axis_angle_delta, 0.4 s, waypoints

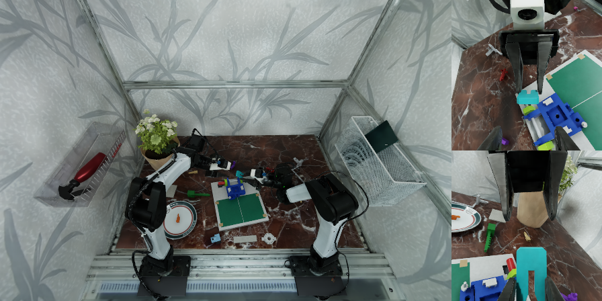R 349 -26 151, 28 96 -8, 91 -23 35, 27. L 350 51 195, 2 -86 -51, -90 21 -38, 49. Camera -125 54 902, 64 0 -77, 0 -100 -1

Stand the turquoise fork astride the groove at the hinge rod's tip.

right position: 0.0 0.0 0.4; rotation: 0.19 -0.90 0.39 2.7; gripper: 0.0
left position: 0.0 -0.7 0.0; rotation: -0.75 0.41 -0.52 2.8; gripper: 4.8
